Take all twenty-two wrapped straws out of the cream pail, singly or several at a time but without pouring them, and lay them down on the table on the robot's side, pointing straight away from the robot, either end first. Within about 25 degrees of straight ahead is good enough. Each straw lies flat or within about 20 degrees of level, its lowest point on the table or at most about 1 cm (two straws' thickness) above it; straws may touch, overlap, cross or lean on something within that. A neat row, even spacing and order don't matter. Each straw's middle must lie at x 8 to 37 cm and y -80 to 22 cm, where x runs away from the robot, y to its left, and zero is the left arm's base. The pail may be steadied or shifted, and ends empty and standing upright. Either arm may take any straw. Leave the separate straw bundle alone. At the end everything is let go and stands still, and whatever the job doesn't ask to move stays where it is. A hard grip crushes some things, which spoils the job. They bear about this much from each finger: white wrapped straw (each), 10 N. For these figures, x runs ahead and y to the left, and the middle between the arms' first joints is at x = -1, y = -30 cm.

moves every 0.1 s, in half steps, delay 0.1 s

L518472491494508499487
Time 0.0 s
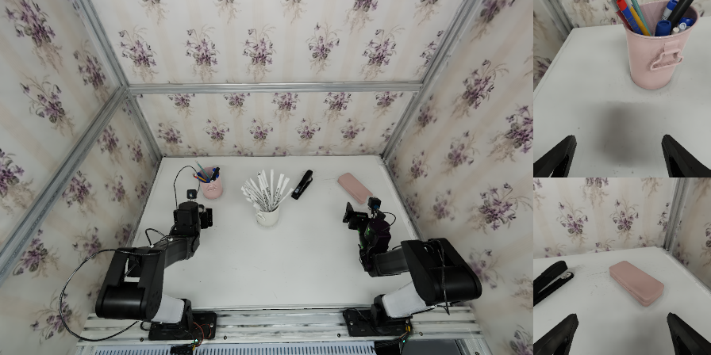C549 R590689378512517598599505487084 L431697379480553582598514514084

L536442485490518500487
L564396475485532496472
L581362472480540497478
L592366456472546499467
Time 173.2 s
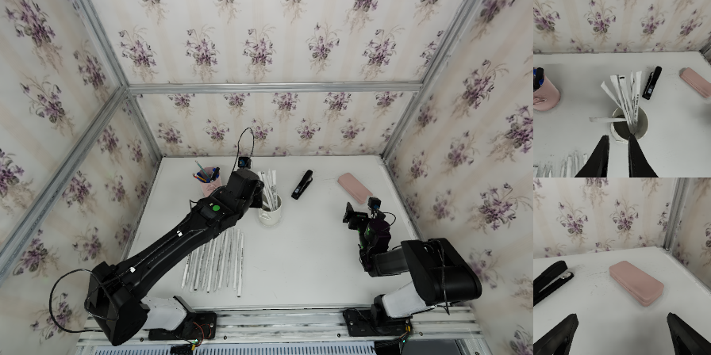C549 R590689378512517598599505487084 L491650371524558578597487480017

L499508431460566543500
L497520435463558538500
L497522440465550534500
L495524449474534522500
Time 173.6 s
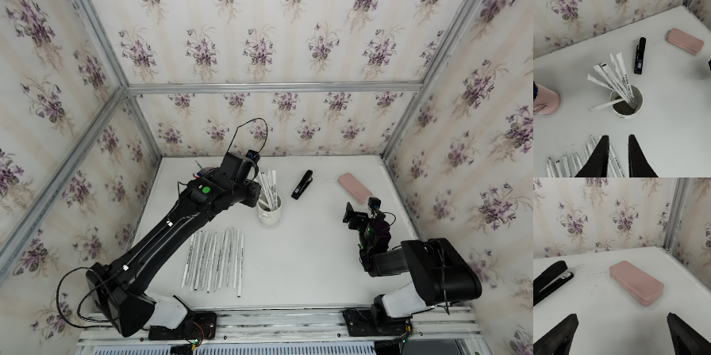C549 R590689378512517598599505487084 L491646366532572561589499454017

L494520462481522514500
L493518470486512508500
L494512479491506504500
L496506485494504502500
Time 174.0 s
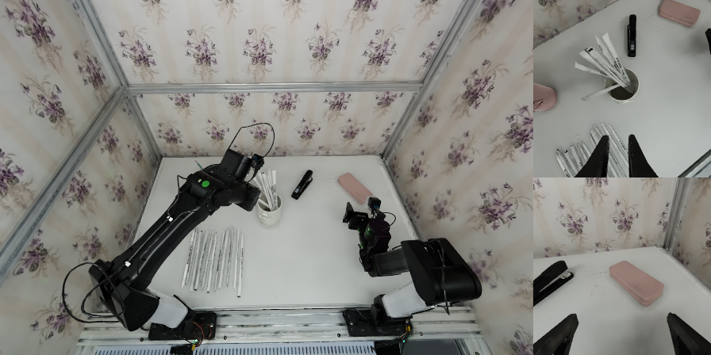C549 R590689378512517598599505487084 L491648362533579551583501445017

L496504488
L497502490
L498500494
L499498496
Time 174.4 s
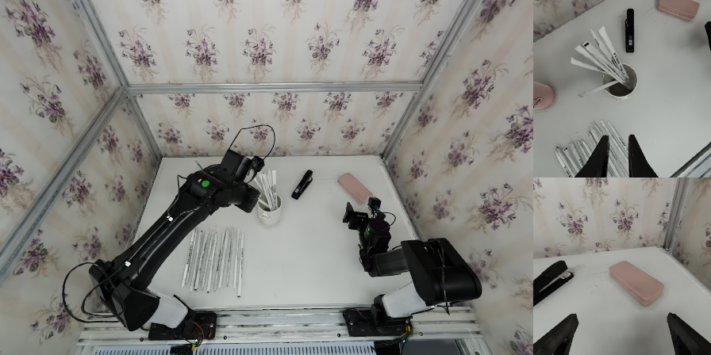C549 R590689378512517598599505487084 L490649361533581549582501443017

hold
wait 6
L510508520506488495500
L522520539510476493500
L539538568516460488500
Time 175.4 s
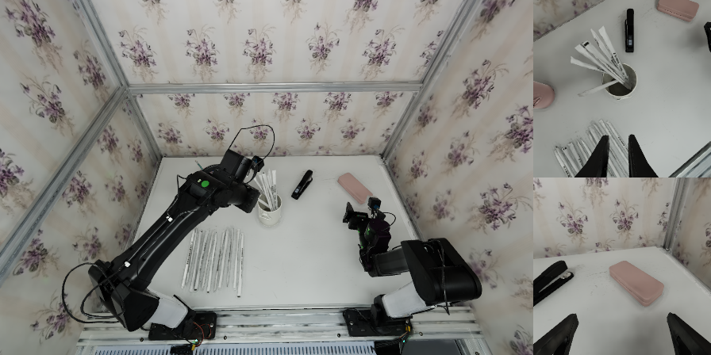C549 R590689378512517598599505487084 L491649361533580550583500445017

L551552589519448486500
L558564611522438483500
L558566621526432481500
L553558621530430480500
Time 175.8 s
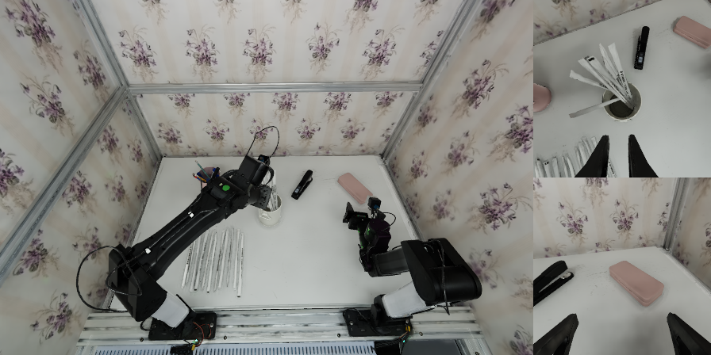C549 R590689378512517598599505487084 L499657371525575562593499463017

L550550617532430479500
L540538600528438481500
L533522588528444481500
L517500560524460485500
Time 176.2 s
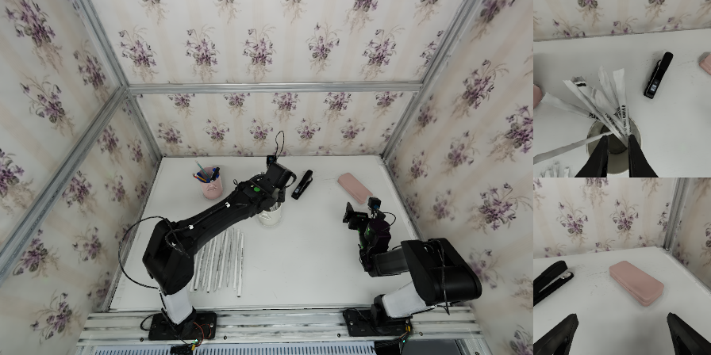C549 R590689378512517598599505487084 L507668386510567573599496491017

L508492537517474490500
L502494519511484494500
L502500513507490500500
L503506510506492501500
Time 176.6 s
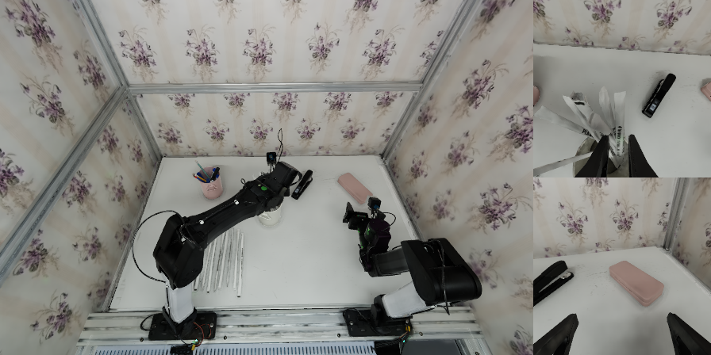C549 R590689378512517598599505487084 L508667391505561579600490502017

L504508509504494502500
L505510506
L504508505
L500504503
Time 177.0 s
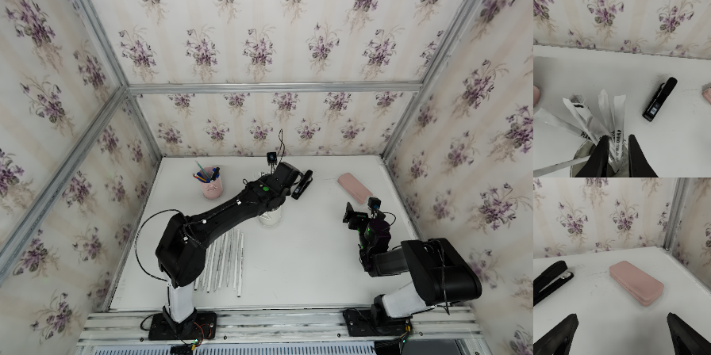C549 R590689378512517598599505487084 L509667392502560580599490504017

hold
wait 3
L500508510
L501516522
L502526536
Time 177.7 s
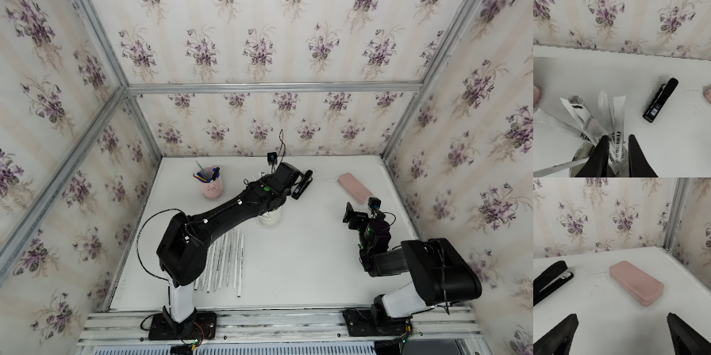C549 R590689378512517598599505487084 L509667393502559580599490505017

L501536544
L497534547
L500530543
L503516528499506498492
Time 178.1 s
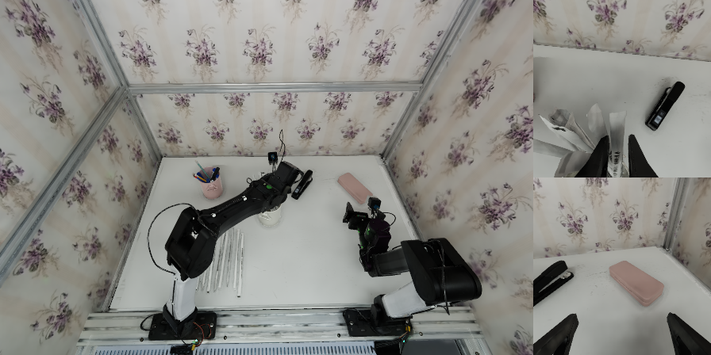C549 R590689378512517598599505487084 L509673399500560580599491506017

L505506514499506498492
L504500505
L502500503
hold
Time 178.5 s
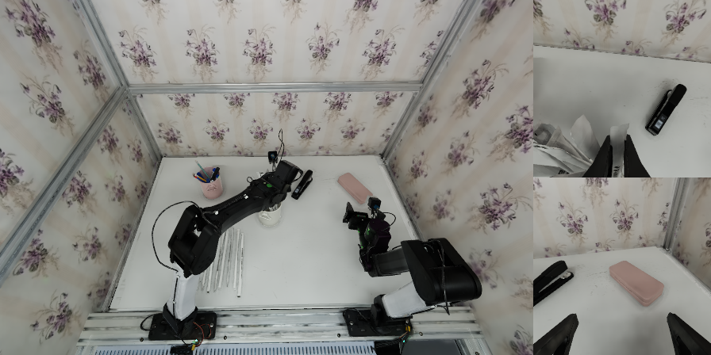C549 R590689378512517598599505487084 L509674401501559581599490506009

L501504502
L500504503
hold
hold
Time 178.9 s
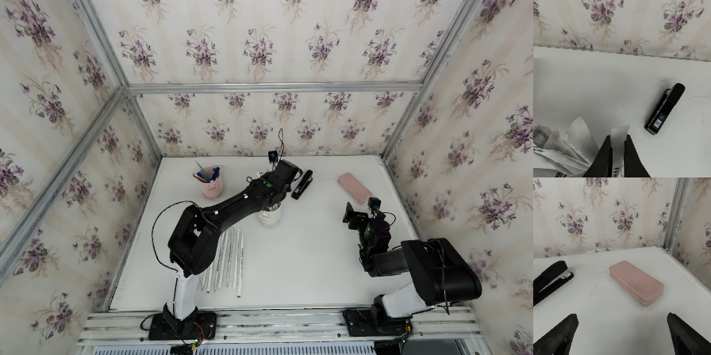C549 R590689378512517598599505487084 L510674401502560580599490504009

L500502500500500500507
L500500500500500500507
L499500498500500500495
L499502498500500500492
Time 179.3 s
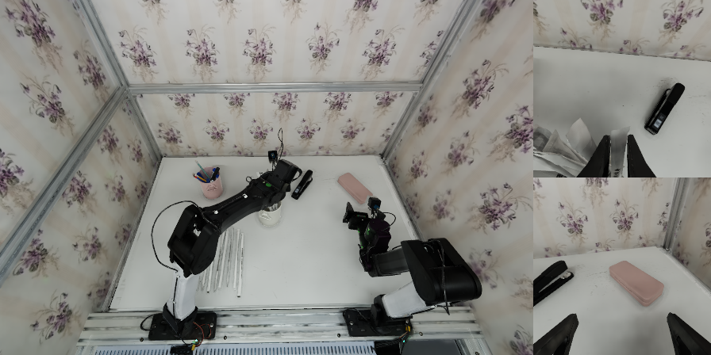C549 R590689378512517598599505487084 L510674401503560580599490504013

hold
hold
hold
hold
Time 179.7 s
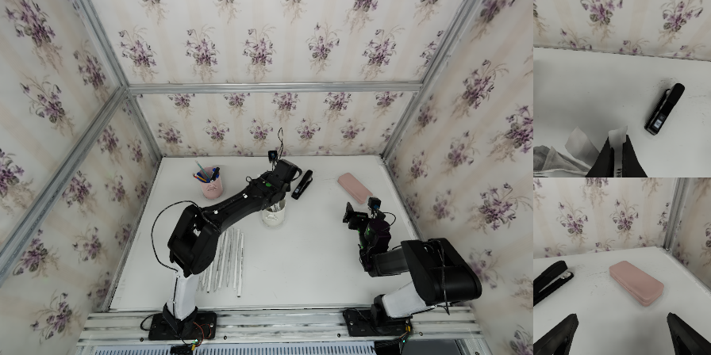C549 R590689378512517598599505487084 L510674401503560580599490504006

hold
hold
hold
hold
hold
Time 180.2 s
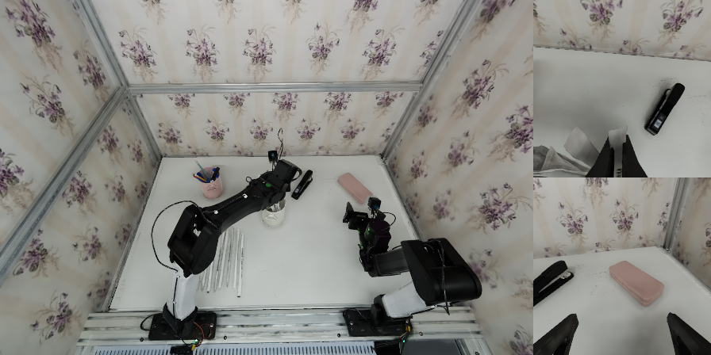C549 R590689378512517598599505487084 L510674401503560580599490504006

hold
L497486502
L495472506
L492440519501500502500
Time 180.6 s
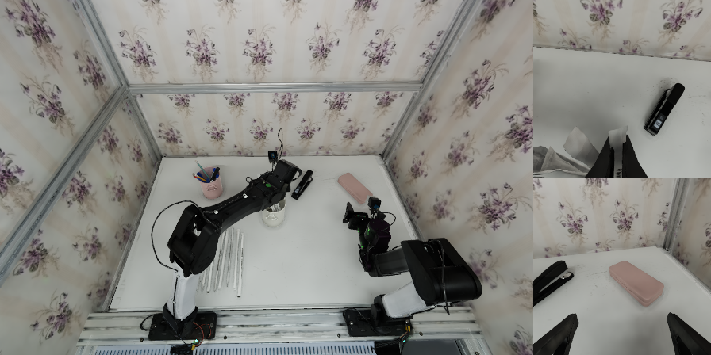C549 R590689378512517598599505487084 L510674401503560580599490504006

L490408530504500502500
L488380534510500503500
L486382528509500508500
L485390504508502514500
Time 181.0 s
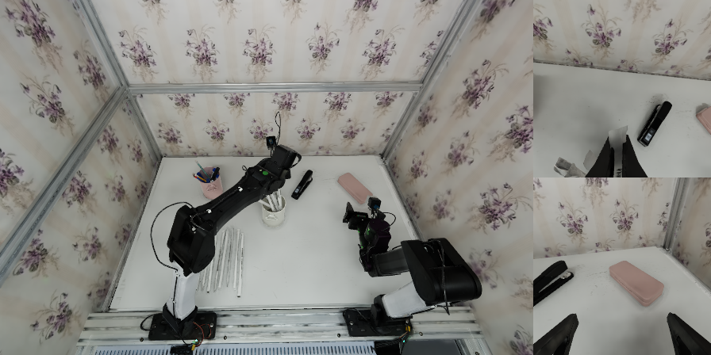C549 R590689378512517598599505487084 L509657406504554584599486504006

L482392486509500518500
L479392466511500522500
L477382452516502521500
L475404429508512521500
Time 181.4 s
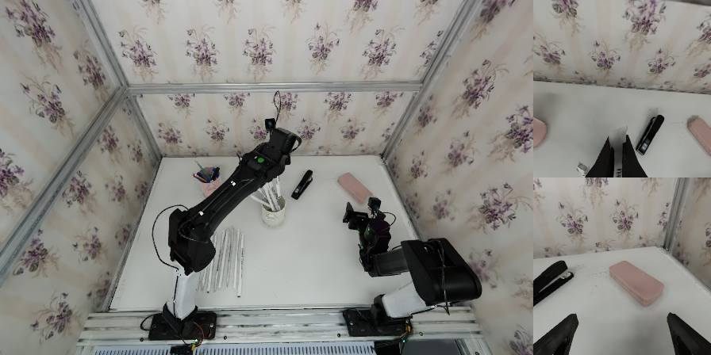C549 R590689378512517598599505487084 L508640406503549587599489503006

L466418411503522520500
L453460393489534518500
L451508381476546521500
L457550375464556522500
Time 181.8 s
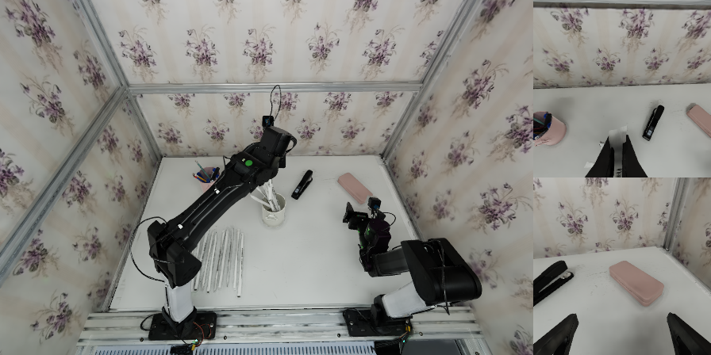C549 R590689378512517598599505487084 L503631393508550586600497493006

L461570377457562522500
L463574378456564521500
L467572375456566518500
L474560385462560516500
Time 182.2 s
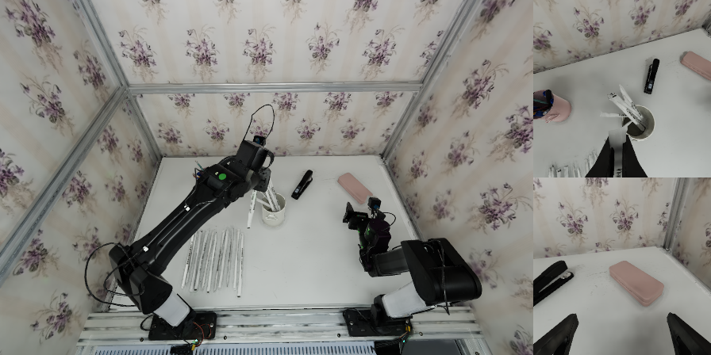C549 R590689378512517598599505487084 L494642375522568570594502467006

L479548398467552512500
L491526432479538508500
L496512458488524504500
L500502477494516502500
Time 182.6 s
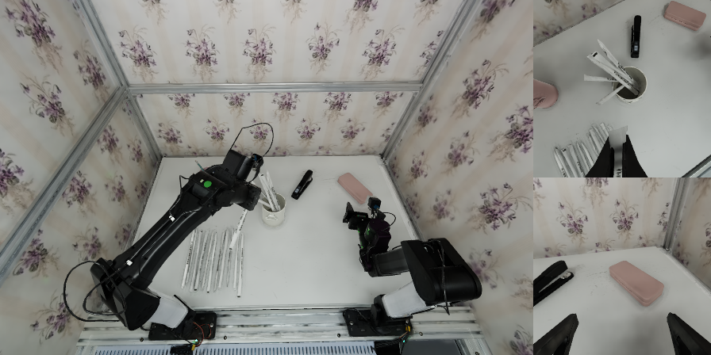C549 R590689378512517598599505487084 L491649362531579552586501448006

L498496484498510501500
L496492488500506500500
L496492491
L496492491
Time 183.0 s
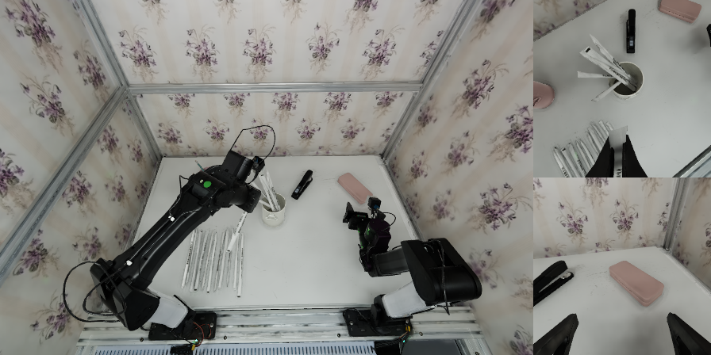C549 R590689378512517598599505487084 L491650361532580550583501445006

L498494494
hold
hold
hold
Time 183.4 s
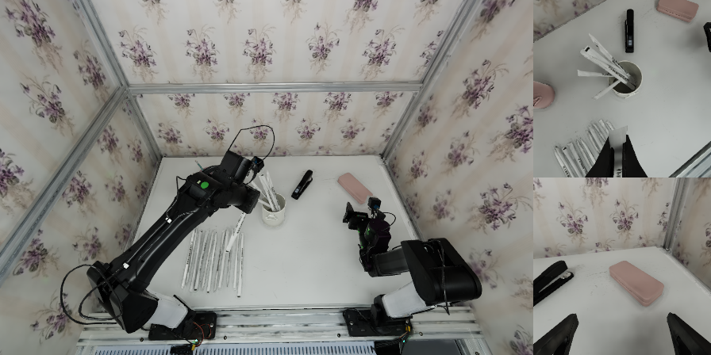C549 R590689378512517598599505487084 L490649360533580550583501444006

hold
L473524500492494503500
L443548500484486505500
L405582496472476509500
L384602492464470512500
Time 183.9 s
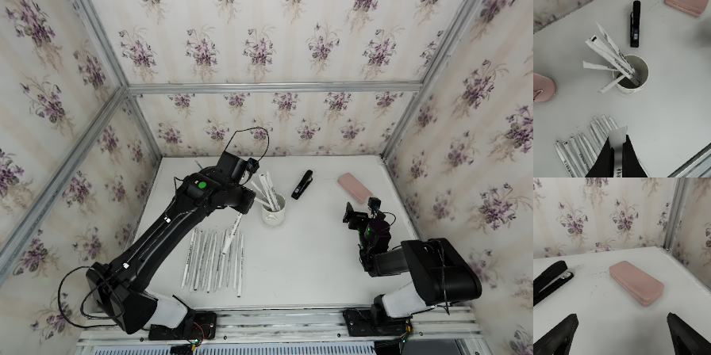C549 R590689378512517598599505487084 L485653360529583547586499448006

L378610487461470512500
L376612485458470511500
L378610484460472510500
L379612485458472511500
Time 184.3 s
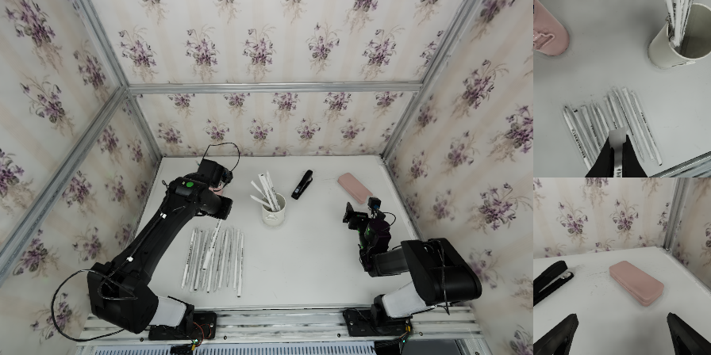C549 R590689378512517598599505487084 L463670359515593534594496467006

L380622487456472511500
L380626487454472512500
L381624484456472511500
L380620487458472511500
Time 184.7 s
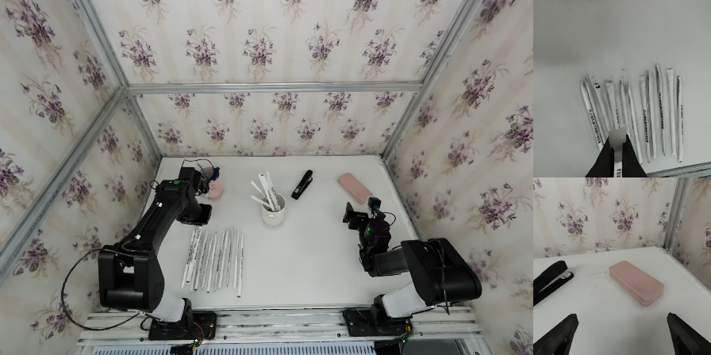C549 R590689378512517598599505487084 L442688358506599514599496487006

L400618493466478511500
L419616498473484510500
L454600502482494509500
L476580505490498507500
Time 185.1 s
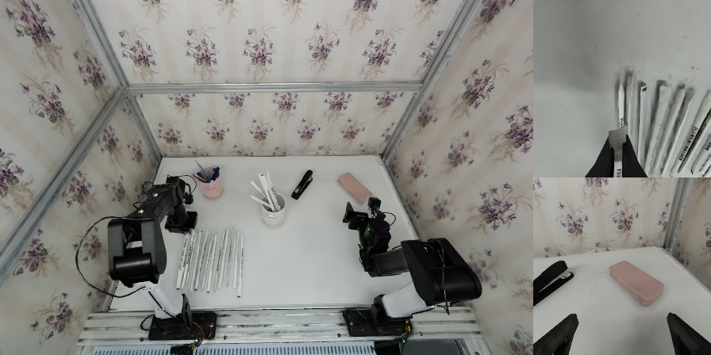C549 R590689378512517598599505487084 L427706357502600498600498501006

L491550504496502505512
L493528500498502504512
L495518496495500504507
L497516492492500503500
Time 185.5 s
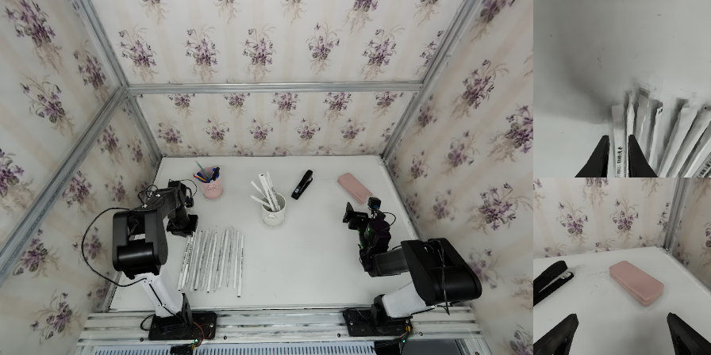C549 R590689378512517598599505487084 L425712359501600498600499501017

L496516488492500503500
L496516488492500503500
L499514488492500503500
L500510490494500502500
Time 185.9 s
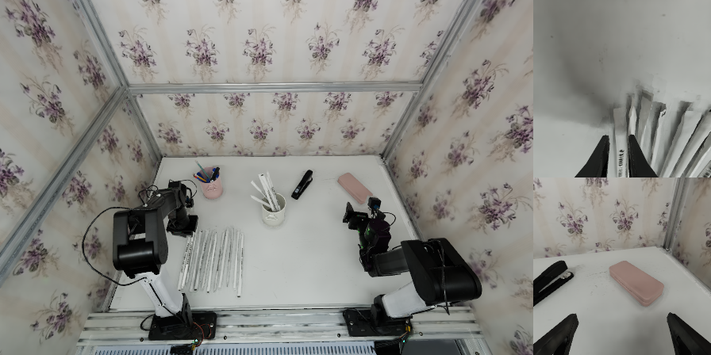C549 R590689378512517598599505487084 L425713359500600497600500501017

L500506493
L501502494
hold
hold
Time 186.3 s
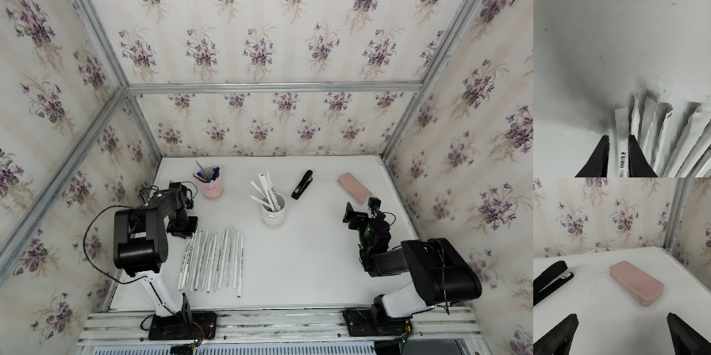C549 R590689378512517598599505487084 L424714358499600495600501501017

L503478498
L504456499500498497500
L524432505511496494500
L542410516526492491500
L575404524545486487500
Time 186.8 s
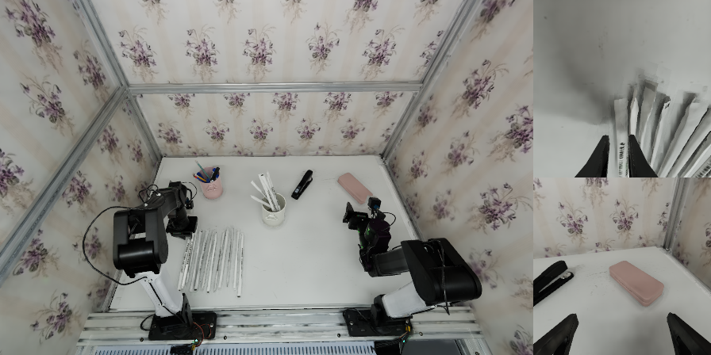C549 R590689378512517598599505487084 L425711357500600494600501502017

L602410526558482481500
L622428526565478474500
L625436537570474470500
L625432551576470468506
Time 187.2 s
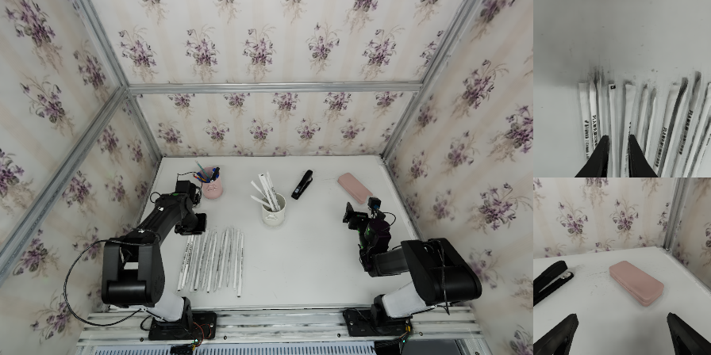C549 R590689378512517598599505487084 L440700356505598518600494506017

L624424562580468467506
L623416565584468465505
L619410569585466467500
L614406569586462465500
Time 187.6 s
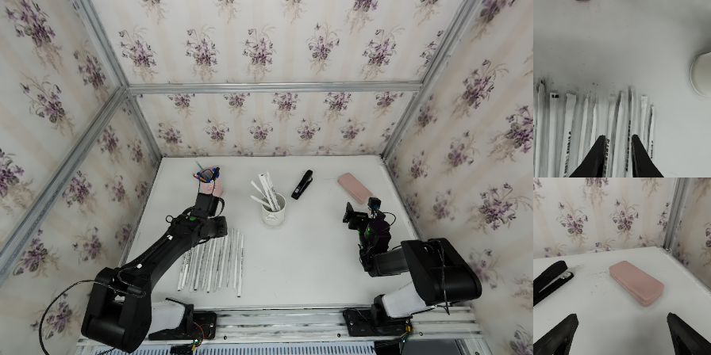C549 R590689378512517598599505487084 L461695358514586549597480509024

L611398569590460463500
L607392567590460460500
L603386565589460459500
L584394559580462460500
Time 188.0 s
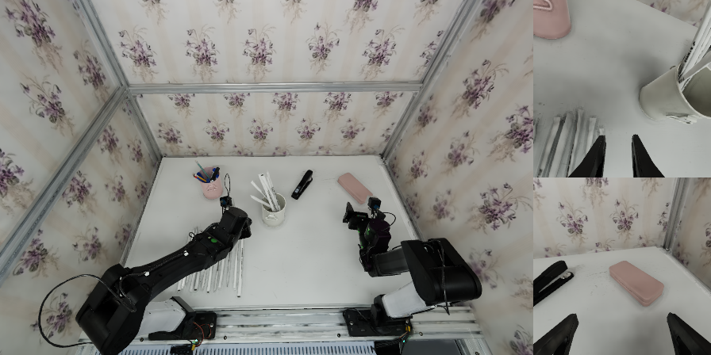C549 R590689378512517598599505487084 L481689363516563576594467508024

L567398550572466463500
L533410538554472469500
L513422528538480474500
L500434520526486478500
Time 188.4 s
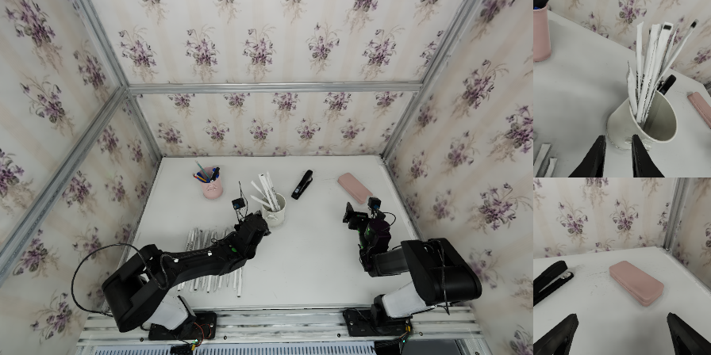C549 R590689378512517598599505487084 L492683368512540591590456508024

L501450514518492484500
L503458510515494486500
L503464508512496489500
L503468508510498490500
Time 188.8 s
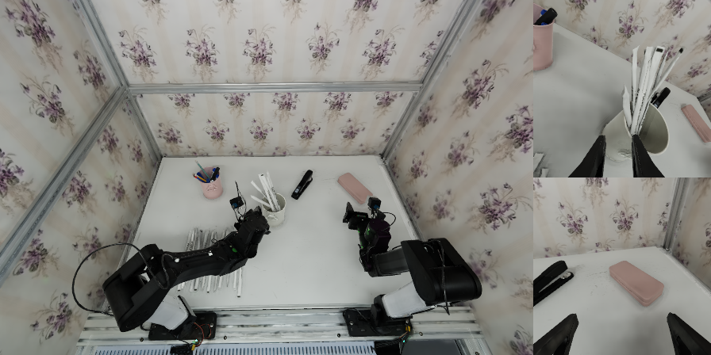C549 R590689378512517598599505487084 L491679369509534594587452509024

L504476505507500492500
L504480502504500495500
L503486500
L503488500
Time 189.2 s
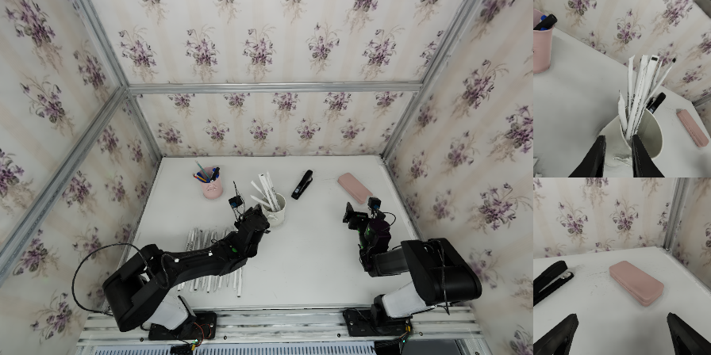C549 R590689378512517598599505487084 L491677370509531595586449508024

L503492500
hold
hold
L500504500
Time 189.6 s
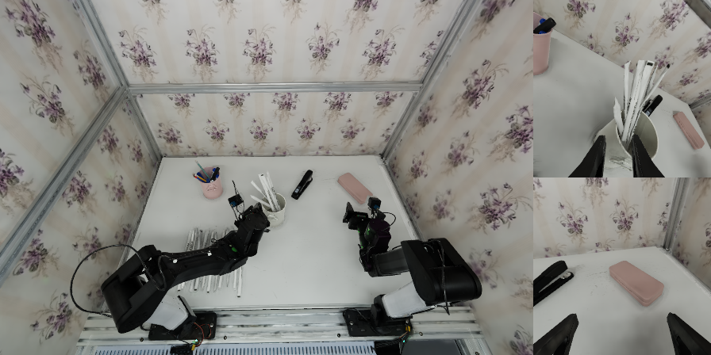C549 R590689378512517598599505487084 L492675370510529595585448508024

L500504500
hold
hold
L501506512
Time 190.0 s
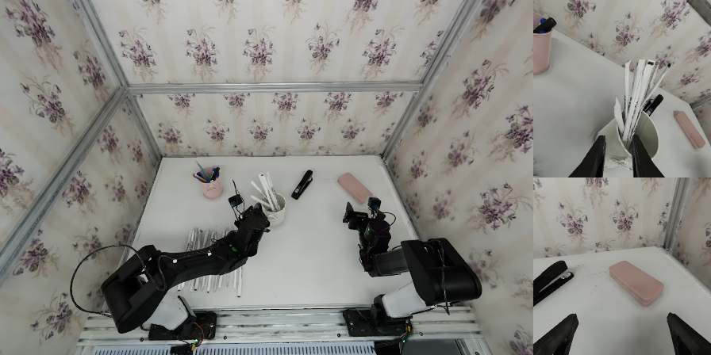C549 R590689378512517598599505487084 L492675370509530595585448508024

L504508525
L507514540
L508524554
L509526553
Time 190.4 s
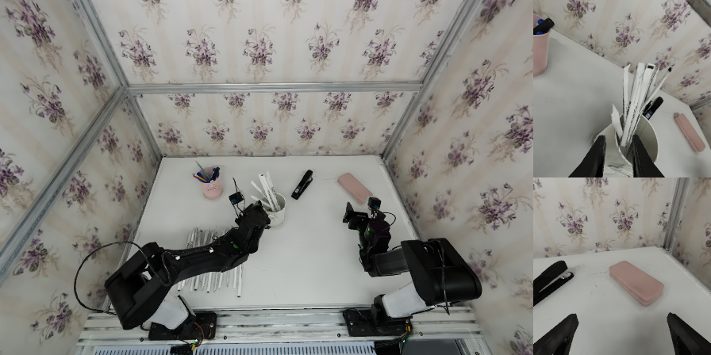C549 R590689378512517598599505487084 L492676373509530595585448509024

L511520549
L511510532503506500485
L512506519503506500485
L509506508503506500492
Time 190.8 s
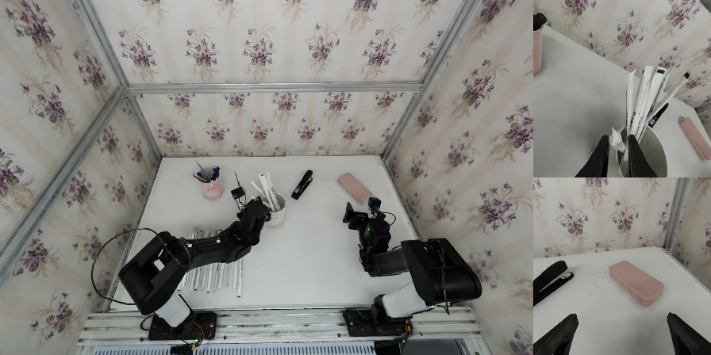C549 R590689378512517598599505487084 L492678380508531595585448509013

L506506508
L505510506
L503510508
L502510506
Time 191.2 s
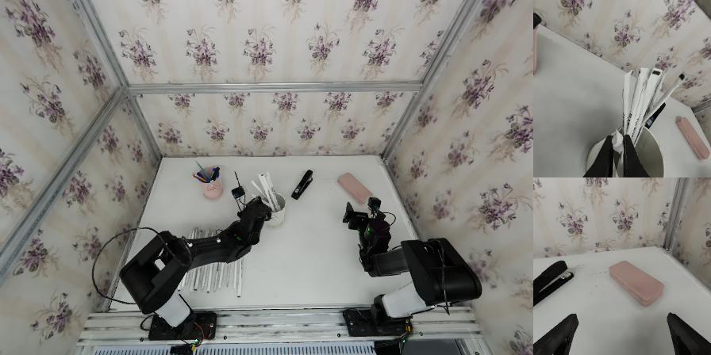C549 R590689378512517598599505487084 L493678380510530595585447508008

L501506502
L500502500
hold
L499504498500500500507
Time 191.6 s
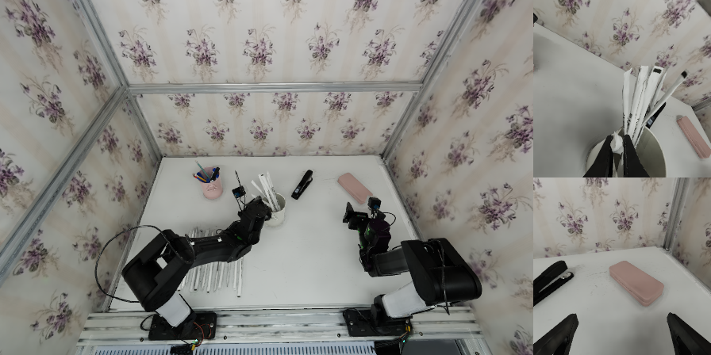C549 R590689378512517598599505487084 L494678381511530595585448507008

L499504498498498501507
L497506500498498501496
L497506500498498501493
L497506500
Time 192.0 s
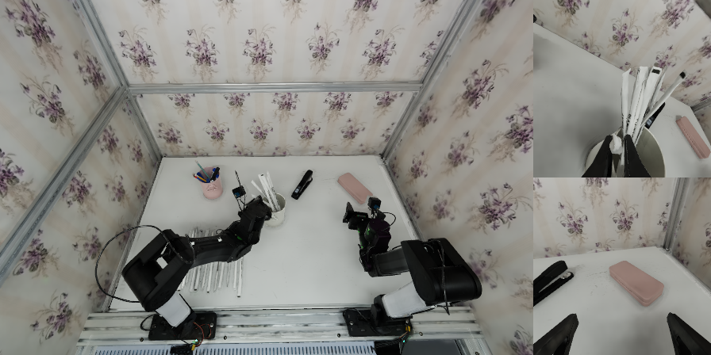C549 R590689378512517598599505487084 L494678381511529595585448506008

L499504498
L497504500
L497504500
L499504498
L499504498
L499504498
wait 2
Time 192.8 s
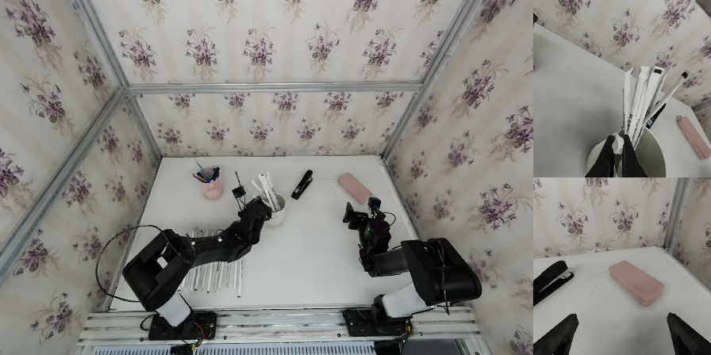C549 R590689378512517598599505487084 L494678381511529595585448507006

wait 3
L492486496
L484472492498500504500
L471438484498500507500
L460406480498502507500
L461368482497502510500
